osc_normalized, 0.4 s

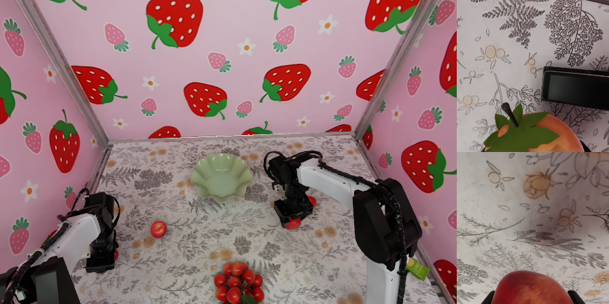R 302 -165 59, -18 -6 -98, 30 -95 0, 52. L 210 416 59, -8 33 -94, 98 21 -1, 57. Camera -48 43 804, 67 -2 -75, -4 -100 -2

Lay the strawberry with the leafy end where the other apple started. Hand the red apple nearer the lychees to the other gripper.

[0.004, 0.010, 0.002, 0.021, -0.007, -0.016, 0.14, -0.001, -0.017, 0.006, -0.003, 0.002, -0.023, 0.03]
